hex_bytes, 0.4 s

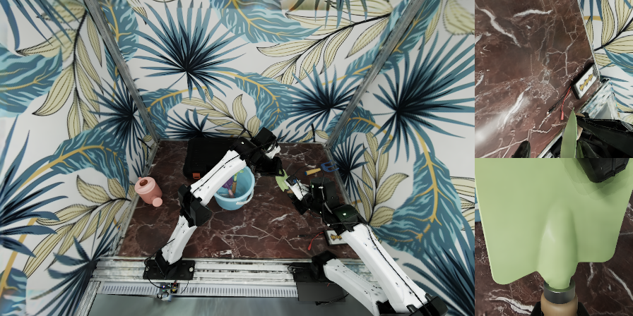R 245 672 348, -32 68 65, 74 -25 63, 22. L 185 618 410, 68 73 0, 68 -63 -39, 36. Camera 886, 2 78 62, 100 -3 0

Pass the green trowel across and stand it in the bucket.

7FB7FD8008047F7801FFF7FF7FC80A80A7FF811C08
